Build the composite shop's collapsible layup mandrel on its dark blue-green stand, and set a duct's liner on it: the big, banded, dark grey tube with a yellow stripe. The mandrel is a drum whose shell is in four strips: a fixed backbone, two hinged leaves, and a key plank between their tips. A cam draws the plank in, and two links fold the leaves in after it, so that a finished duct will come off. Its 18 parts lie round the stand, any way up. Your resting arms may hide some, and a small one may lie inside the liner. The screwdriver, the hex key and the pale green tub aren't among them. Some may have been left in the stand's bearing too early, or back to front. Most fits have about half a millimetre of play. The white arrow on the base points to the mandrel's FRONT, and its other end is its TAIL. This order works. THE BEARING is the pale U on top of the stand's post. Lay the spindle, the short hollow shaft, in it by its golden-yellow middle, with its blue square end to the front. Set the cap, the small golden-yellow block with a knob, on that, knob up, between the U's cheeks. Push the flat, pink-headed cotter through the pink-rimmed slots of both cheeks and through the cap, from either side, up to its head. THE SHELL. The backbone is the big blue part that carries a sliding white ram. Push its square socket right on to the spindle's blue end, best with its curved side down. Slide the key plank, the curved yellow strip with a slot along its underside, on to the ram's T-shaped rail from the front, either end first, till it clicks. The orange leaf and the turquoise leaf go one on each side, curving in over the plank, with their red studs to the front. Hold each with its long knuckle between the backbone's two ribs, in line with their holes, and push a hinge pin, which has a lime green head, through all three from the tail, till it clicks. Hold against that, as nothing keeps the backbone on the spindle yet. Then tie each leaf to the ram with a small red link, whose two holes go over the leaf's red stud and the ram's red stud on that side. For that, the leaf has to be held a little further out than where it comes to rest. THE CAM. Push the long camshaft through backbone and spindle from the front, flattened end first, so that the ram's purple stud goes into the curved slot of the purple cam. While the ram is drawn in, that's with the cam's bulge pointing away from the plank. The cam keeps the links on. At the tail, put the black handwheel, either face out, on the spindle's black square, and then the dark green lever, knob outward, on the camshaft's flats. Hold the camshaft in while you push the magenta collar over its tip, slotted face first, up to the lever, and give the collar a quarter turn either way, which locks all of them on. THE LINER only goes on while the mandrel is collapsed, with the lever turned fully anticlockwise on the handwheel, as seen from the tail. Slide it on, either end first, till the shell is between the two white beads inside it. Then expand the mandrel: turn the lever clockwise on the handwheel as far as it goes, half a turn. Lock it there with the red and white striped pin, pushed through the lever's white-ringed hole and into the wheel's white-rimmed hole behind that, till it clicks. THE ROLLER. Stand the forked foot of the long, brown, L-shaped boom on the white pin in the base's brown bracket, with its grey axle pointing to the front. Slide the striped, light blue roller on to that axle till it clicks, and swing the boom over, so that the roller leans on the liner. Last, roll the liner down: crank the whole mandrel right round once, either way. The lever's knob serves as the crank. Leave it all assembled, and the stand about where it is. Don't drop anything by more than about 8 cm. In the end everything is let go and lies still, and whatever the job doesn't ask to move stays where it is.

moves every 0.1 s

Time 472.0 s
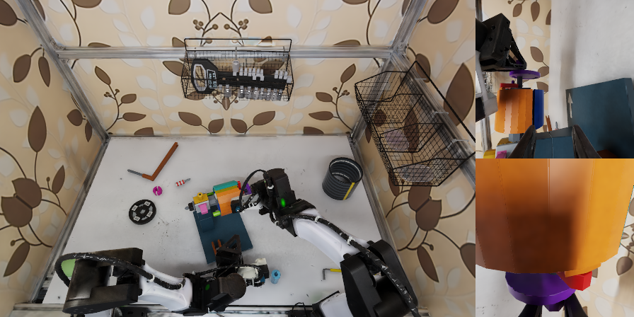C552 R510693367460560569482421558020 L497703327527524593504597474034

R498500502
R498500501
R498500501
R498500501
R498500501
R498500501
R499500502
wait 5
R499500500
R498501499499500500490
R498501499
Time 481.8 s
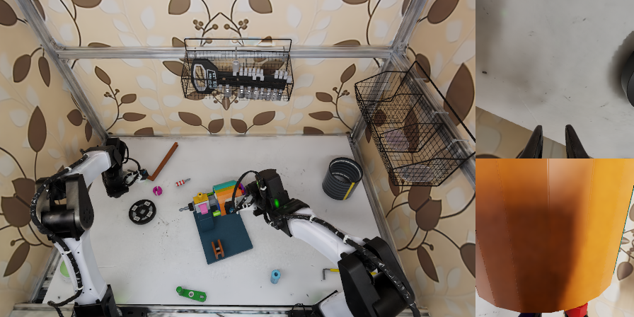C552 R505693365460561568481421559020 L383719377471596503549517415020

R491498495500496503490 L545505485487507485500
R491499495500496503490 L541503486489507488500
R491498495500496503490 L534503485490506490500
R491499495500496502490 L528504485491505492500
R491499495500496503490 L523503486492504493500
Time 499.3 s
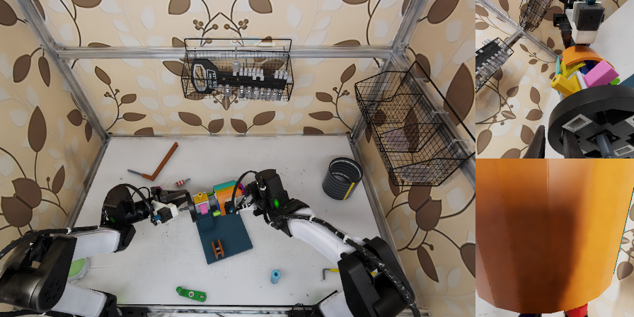C552 R505693365460561568481422559020 L458683355589509544521578441016

R491498495500496503490 L492502492
R491499495499496503490 L488501490
R491499495499496503490 L486501489
R491498495500496503490 L488501491
R491498495500496503490 L489501493
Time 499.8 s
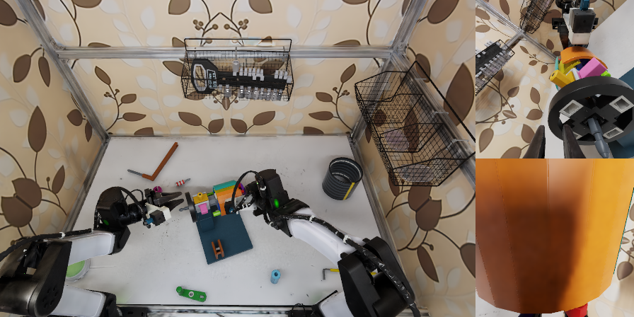C552 R505693365460561568481422559020 L454683352590508542520579442016

R491499495500496503490 L490501494
R491498495500496503490 L489502494
R491498495500496503490 L489501493
R491498495500496503490 L490502493498499500500
R491499495499496503490 L490502494
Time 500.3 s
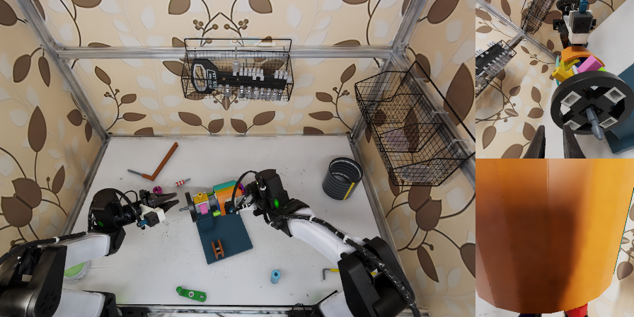C552 R505693365460561568481422559020 L451682351590508542520579442016

R491499495499496503490 L491503495
R491498495500496503490 L493503496
R491498495500496503490 L496503496
R491498495500496503490 L497503496
R491499495500496503490 L497503497
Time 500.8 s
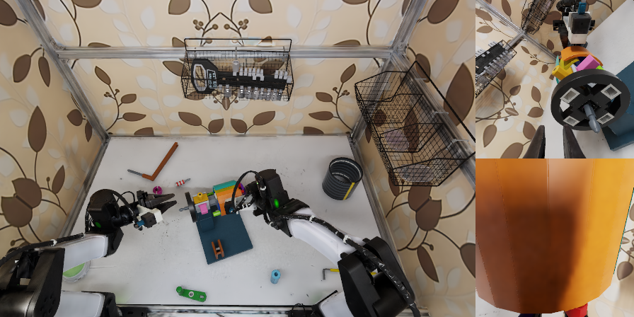C552 R505693365460561568481422559020 L449682350590508542520579442016

R491498495500496503490 L497503498
R491499495499496503490 L497503498
R491499495500496503490 L498503499
R491498495500496503490 L499502499
R491498495500496503490
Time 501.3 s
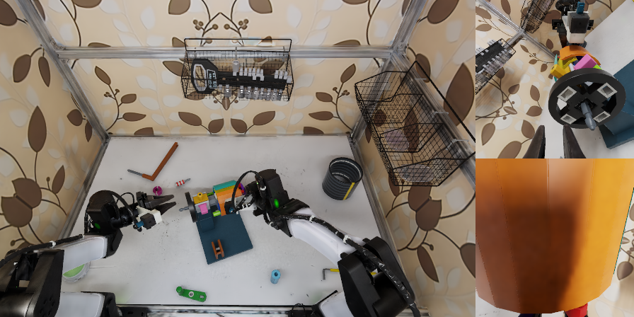C552 R505693365460561568481422559020 L449683350590509542520578440016

R491499495499496503490
R491499495499496503490
R491498495500496503490
R491499495499496503490
R491499495499496503490 L503504487495497503500
R491498495500496503490 L506510473489495506500
R491498495500496503490 L507512469487495507500
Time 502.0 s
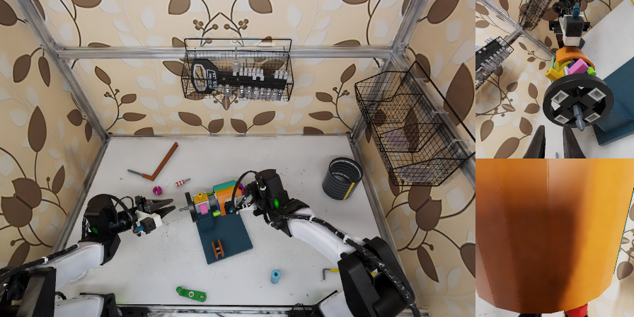C552 R505693365460561568481422559020 L449682344589512544520577439016

R491498495500496503490 L509523469482495509505
R491498495500496503490 L508538471476495511505
R491498495499496503490 L506541474476495511500
R491499495499496503490 L507542473477496513500
R491499495500496503490 L508542473478497515500
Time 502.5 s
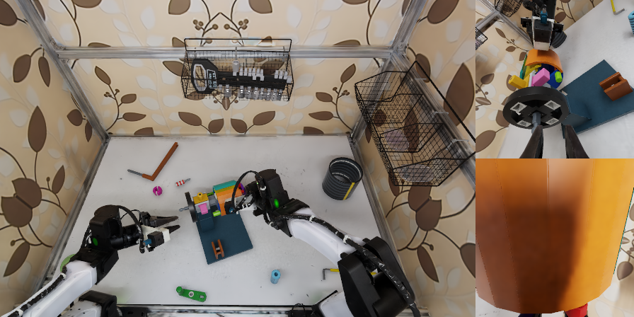C552 R505693365460561568481422559020 L454689333586530542513566426020

R491498495500496503490 L510543470478498517505
R491499495500496503490 L508541471479498519505
R491498495500496503490 L506537473479498520505
R491498495499496503490 L505532475480498520500
R491499495500496503490 L504524477482497519505
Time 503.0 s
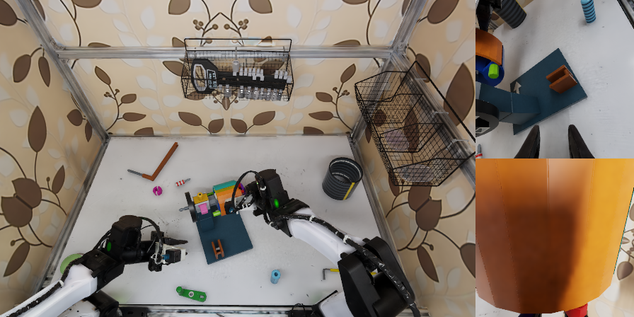C552 R505693365460561568481421559020 L459704319577558528496547412027

R491498495500496503490 L504521477482497519500
R491498495500496503490 L503519475482497519500
R491499495499496503490 L503517474482497519500
R491499495500496503490 L502516473483497519500
R491499495500496503490 L501515472484497519500
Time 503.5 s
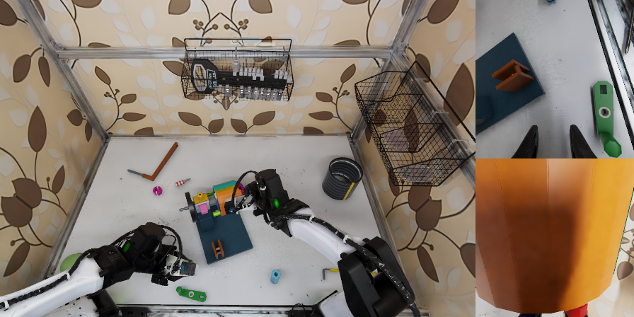C552 R505693365460561568481422559020 L461712306561579510484525404029

R491498495500496503490 L500509483489496513500
R491498495500496503490 L499508485490496512500
R491499495499496503490 L500506486492497511500
R491499495499496503490 L502505484492499510500
R491498495500496503490 L503502489494498507500
